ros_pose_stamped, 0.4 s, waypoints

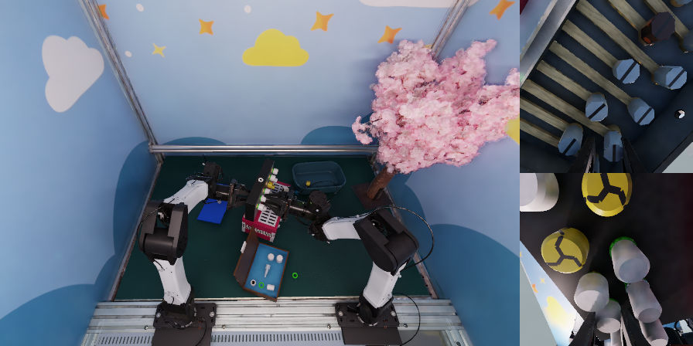R 338 29 202, 31 95 3, -35 14 -93, 24. L 343 79 203, -11 -99 -12, 60 -16 78, 25. Camera -131 65 903, 65 -1 -76, -1 -100 1
right_pose: {position: {x: 0.3376, y: 0.0291, z: 0.2019}, orientation: {x: -0.655, y: 0.239, z: 0.027, w: 0.716}}
right_gripper: {position: 0.0237}
left_pose: {position: {x: 0.3434, y: 0.0793, z: 0.2030}, orientation: {x: 0.721, y: 0.203, z: -0.249, w: 0.614}}
left_gripper: {position: 0.0253}

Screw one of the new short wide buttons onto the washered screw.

right_pose: {position: {x: 0.3321, y: 0.0301, z: 0.1966}, orientation: {x: -0.664, y: 0.233, z: 0.037, w: 0.709}}
right_gripper: {position: 0.0000}
left_pose: {position: {x: 0.3402, y: 0.0836, z: 0.2004}, orientation: {x: 0.694, y: 0.303, z: -0.323, w: 0.567}}
left_gripper: {position: 0.0083}
